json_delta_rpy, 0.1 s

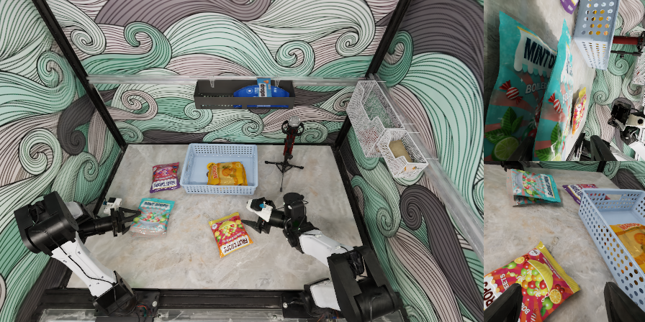R 270 -90 151, 35 89 -29, 93 -31 18, 66. L 289 347 65, 45 -82 -35, 20 -30 93, 44. Camera -118 -74 912, 64 1 -77, 1 -100 0

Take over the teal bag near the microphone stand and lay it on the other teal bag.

{"right": {"position": {"x": -0.1, "y": -0.2, "z": 0.8}, "rotation": {"roll": -0.8, "pitch": -1.5, "yaw": 0.4}, "grip": 0.74}, "left": {"position": {"x": -0.8, "y": 1.8, "z": -0.3}, "grip": 0.51}}
